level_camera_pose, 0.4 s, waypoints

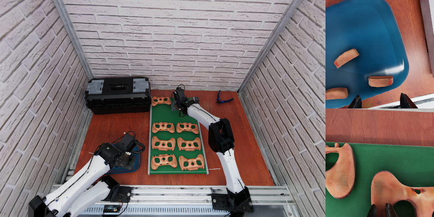R 132 830 665, -6 74 67, 100 1 8, 12. L -150 791 256, 5 97 22, 97 0 -24, 42. Camera 900, 3 80 60, 100 -4 0
R533708416494574567600501508012 L463698314505597522597500476042

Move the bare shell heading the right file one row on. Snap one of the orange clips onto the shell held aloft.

R533709420495570571600503504000 L463698314505597522597500476041
